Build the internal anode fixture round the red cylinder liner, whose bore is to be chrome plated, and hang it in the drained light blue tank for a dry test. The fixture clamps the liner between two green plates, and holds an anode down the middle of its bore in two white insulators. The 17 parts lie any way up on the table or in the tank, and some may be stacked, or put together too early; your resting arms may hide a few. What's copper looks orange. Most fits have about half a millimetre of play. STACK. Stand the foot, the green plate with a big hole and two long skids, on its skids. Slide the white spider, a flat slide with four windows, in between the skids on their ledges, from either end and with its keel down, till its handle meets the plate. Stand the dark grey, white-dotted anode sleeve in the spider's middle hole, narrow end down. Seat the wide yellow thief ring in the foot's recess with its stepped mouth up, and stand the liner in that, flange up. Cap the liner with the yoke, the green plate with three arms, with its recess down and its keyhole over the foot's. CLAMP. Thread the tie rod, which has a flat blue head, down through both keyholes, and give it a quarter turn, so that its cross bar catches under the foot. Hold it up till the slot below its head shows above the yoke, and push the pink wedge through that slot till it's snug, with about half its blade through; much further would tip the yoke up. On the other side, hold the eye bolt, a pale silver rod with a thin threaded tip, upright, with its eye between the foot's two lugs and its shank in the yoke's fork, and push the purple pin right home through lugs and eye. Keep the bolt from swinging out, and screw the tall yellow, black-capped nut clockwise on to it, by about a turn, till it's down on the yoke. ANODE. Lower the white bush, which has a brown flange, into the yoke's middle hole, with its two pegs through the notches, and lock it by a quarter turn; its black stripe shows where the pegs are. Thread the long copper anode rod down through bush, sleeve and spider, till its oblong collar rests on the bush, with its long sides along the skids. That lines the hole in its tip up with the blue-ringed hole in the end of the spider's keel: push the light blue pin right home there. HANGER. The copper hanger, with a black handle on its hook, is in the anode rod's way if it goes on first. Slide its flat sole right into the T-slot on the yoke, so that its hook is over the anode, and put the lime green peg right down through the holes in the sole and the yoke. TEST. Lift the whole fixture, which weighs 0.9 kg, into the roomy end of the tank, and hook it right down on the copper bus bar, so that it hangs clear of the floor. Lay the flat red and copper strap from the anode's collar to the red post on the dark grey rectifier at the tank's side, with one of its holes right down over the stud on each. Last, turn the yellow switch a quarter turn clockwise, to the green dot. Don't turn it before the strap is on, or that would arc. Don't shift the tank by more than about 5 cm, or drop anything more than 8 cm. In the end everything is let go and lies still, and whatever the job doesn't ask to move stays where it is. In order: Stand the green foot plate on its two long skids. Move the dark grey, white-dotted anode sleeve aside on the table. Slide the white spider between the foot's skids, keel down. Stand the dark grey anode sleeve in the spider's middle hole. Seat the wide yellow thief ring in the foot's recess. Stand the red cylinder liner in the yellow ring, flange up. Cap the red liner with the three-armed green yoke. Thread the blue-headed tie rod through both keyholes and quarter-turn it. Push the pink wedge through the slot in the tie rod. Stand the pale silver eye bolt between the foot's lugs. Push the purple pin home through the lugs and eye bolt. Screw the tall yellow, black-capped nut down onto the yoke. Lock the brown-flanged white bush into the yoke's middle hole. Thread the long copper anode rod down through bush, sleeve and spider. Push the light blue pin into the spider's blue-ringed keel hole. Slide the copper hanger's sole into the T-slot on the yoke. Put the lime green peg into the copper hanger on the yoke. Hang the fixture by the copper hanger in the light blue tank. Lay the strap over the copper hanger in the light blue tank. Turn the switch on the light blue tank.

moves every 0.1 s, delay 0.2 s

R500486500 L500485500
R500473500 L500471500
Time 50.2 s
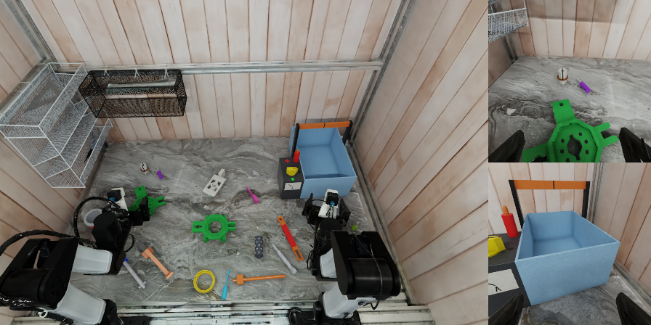C551 R564694370525511596597499475094 L397699373493524597600495509093

R497451498496499501500 L500447496496500500500
R495443495490497501500 L501431493493501500500
R489461488475494502500 L502439480478502500500
R483491482459491503500 L503463465462503501500
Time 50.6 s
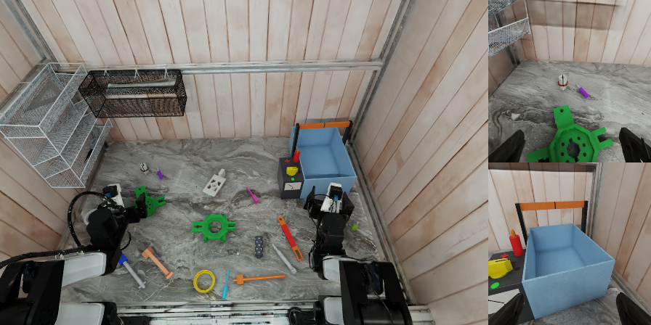C551 R564679371525505597597501475094 L397687373493522597600495509093

R478522478446488504500 L505492455449504501500
R475530472441487505500 L506505446442505501500
R475521465444487505500 L507503442445506500500
R475514461447487505500 L507497441450506500500
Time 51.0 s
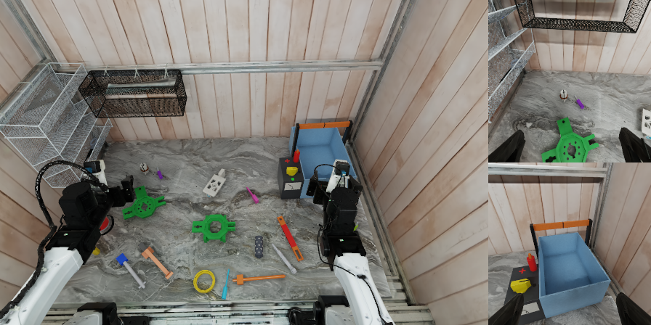C551 R561661369519524595598498481094 L397664369493538592600497509093

R478518461452488505500 L507504446457505500500
R480522460456490505500 L506512450463504499500
R483520462463491504500 L505517461472503499500
R485513466470492503500 L503511473483502499500
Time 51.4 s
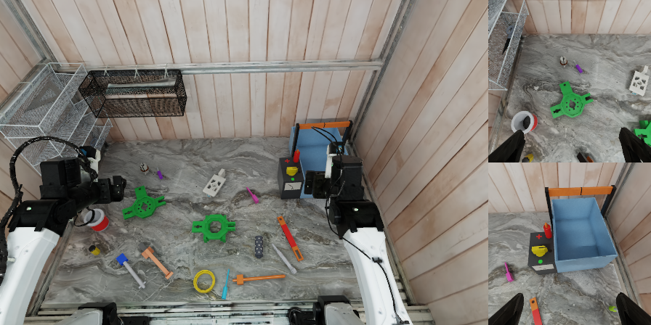C551 R555656364507561579600496494094 L398656358496570572600501506093

R490511473479494502500 L503507483490502499500
R493509480487496501500 L503502489495502499500
R496509485491498501500 L503498494498502499500
R497506490494498501500 L503496496
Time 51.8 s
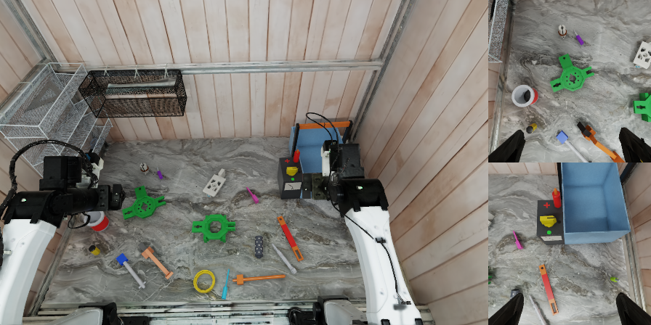C551 R552657358501579561600498501094 L398660351496582558600501505093

R497503494497498501500 L503496498
R497502495 L502497499
R498501497
R499500498
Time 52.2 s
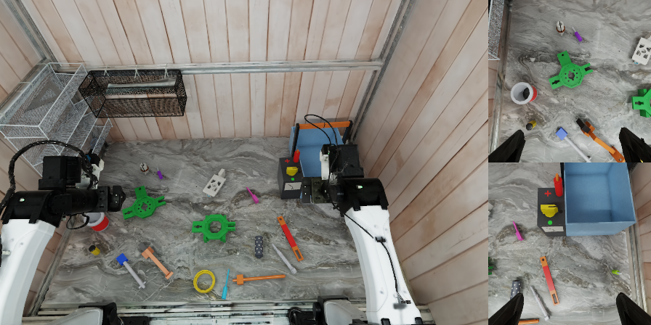C551 R551659356500582557600498502094 L399660350497582557600501504093

hold
hold
hold
hold
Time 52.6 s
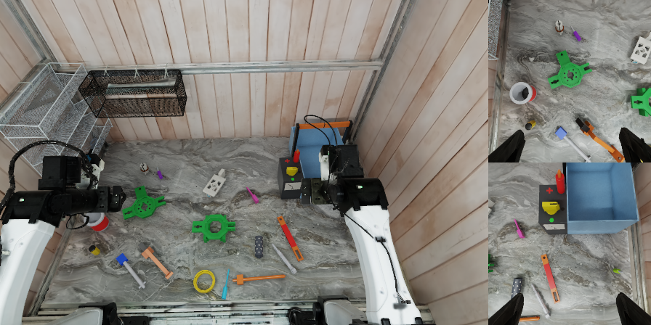C551 R551660355499583556600499503094 L399660350498583556600500503093

L512507500499508501460
L525516499498516503460
L544531498495527505473
L556543497493535506493
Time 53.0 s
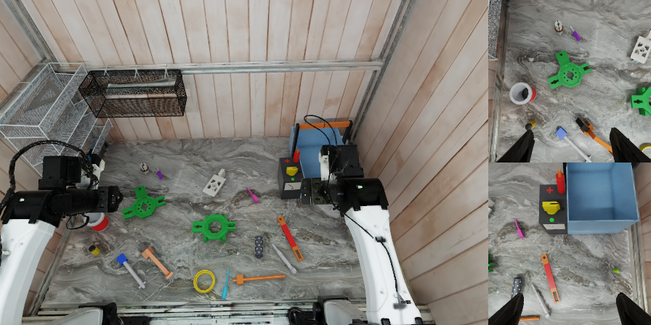C551 R551660355499583556600499503094 L401660350499583556600501500064

L562549497493540507500
L564551500493542508500
L566553501494544508500
L567552501494545508500
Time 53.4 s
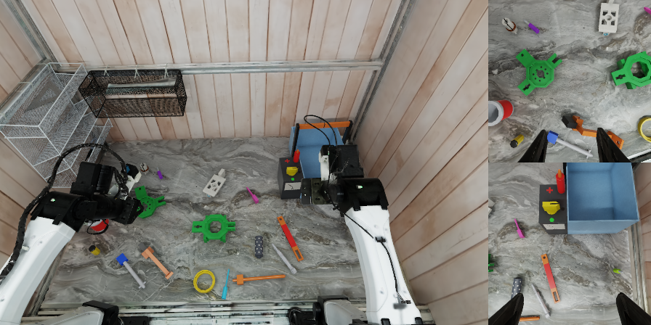C551 R551660355499583556600499503094 L418672347514587547593505463048

L567551500494545507500
L567551499494545507500
L566550497494545506500
L566545498495544505500
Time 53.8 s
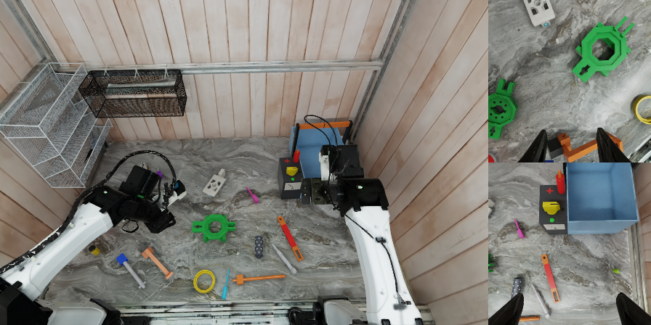C551 R551659355499583556600499503094 L440688347524593528565507424048

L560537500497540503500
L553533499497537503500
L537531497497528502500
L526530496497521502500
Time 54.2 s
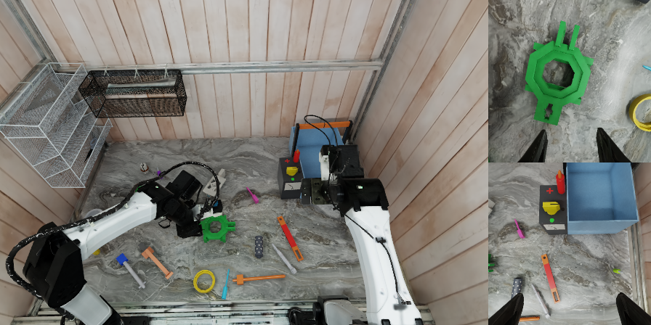C551 R551659355499583556600499503094 L460703346525596510525503403048

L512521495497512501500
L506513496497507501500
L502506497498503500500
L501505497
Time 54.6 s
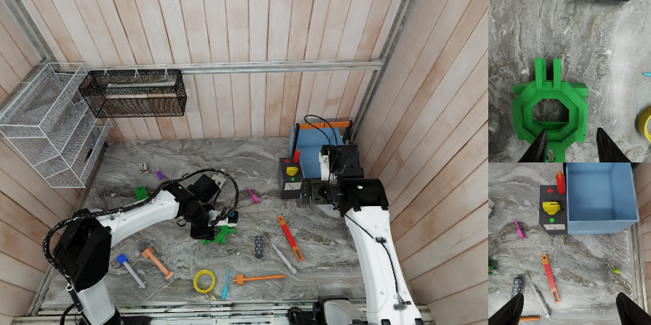C551 R551659355499583556600499503094 L468710346525597503505502400048

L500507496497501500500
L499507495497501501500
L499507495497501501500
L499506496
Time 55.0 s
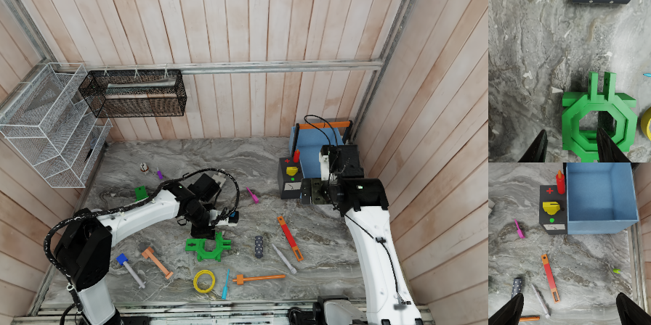C551 R551659355499583556600499503094 L469710346526597503503503400048

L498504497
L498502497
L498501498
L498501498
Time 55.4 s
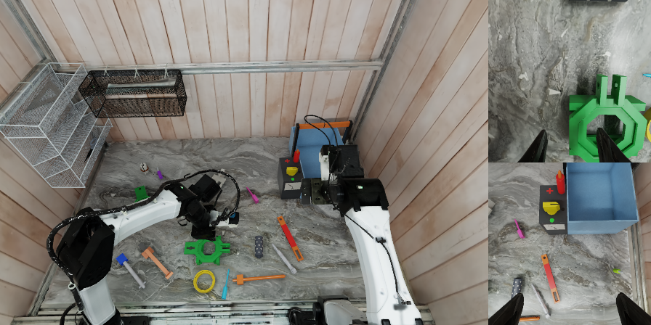C551 R551659355499583556600499503094 L469711346525597502502501400048

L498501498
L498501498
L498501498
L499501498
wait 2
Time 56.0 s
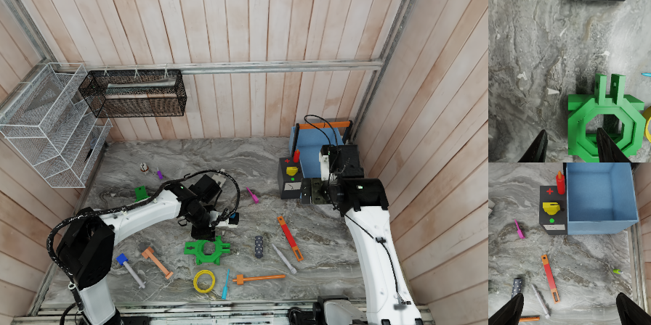C551 R551659355499583556600499503094 L469711346525597501502501400048

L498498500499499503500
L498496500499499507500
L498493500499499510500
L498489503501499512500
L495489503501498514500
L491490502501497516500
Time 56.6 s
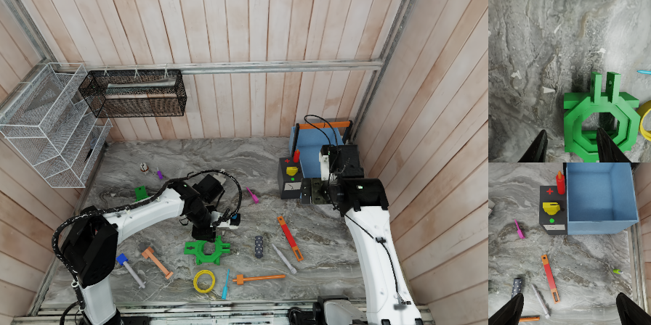C551 R551659355499583556600499503094 L469710345520598498501498400048

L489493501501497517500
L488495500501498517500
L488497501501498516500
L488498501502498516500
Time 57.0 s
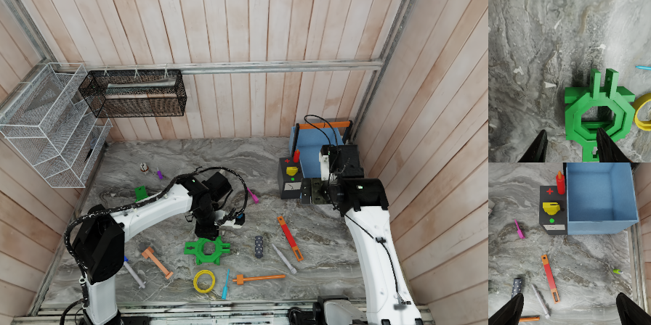C551 R551659355499583556600499503094 L469708345508600498501498400048

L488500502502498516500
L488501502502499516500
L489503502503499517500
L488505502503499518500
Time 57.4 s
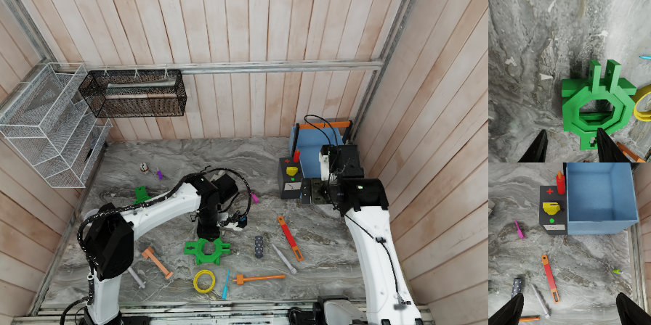C551 R551659355499583556600499503094 L467708344495600497501497400048

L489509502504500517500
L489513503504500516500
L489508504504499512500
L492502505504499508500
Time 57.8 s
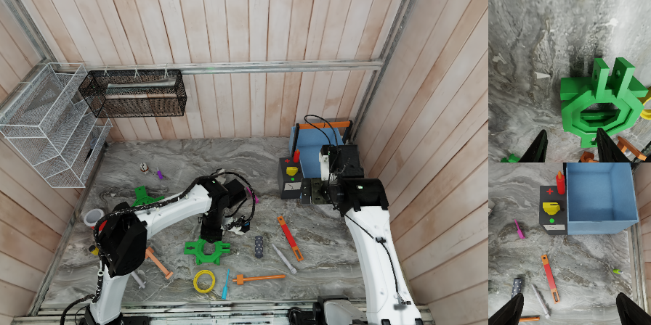C551 R551659355499583556600499503094 L467712344482598498499498400048

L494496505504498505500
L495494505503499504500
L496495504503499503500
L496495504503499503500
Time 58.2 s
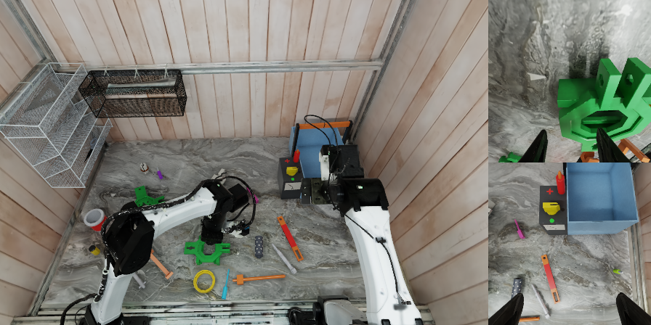C551 R551659355499583556600499503094 L465714344476597498499498400048

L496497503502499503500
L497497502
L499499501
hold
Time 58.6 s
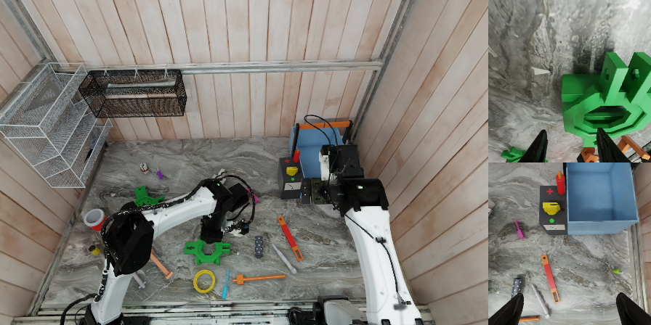C551 R551659355499583556600499503094 L465713345474597500500500400048

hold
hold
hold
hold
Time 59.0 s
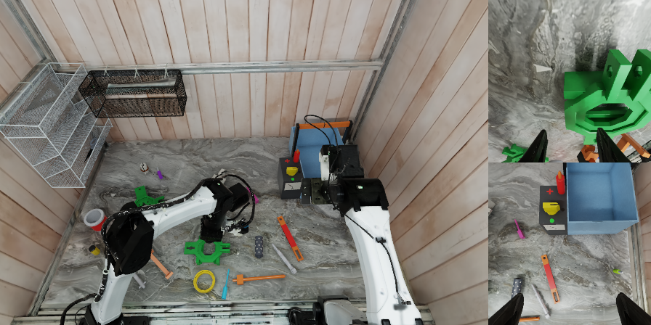C551 R551659355499583557600499503094 L464713345473596501500501400048

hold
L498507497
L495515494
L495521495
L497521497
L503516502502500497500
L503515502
